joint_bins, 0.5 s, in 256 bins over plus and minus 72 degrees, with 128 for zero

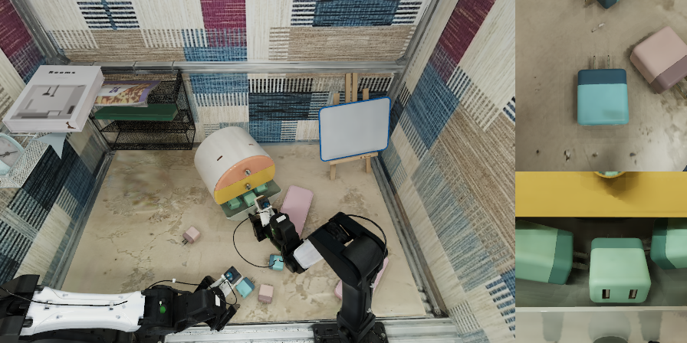R joints 36 107 31 57 7 2, 369 -61 63, 82 46 -34, 48 -88 0, 50. L joints -82 67 32 -19 -21 -25, 99 30 79, 41 -49 -77, -77 -64 0, 69. Camera -112 -45 889, 63 -2 -78, -3 -100 0

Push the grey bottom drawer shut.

128 129 129 128 128 128 142 128 128 128 128 128 128 197
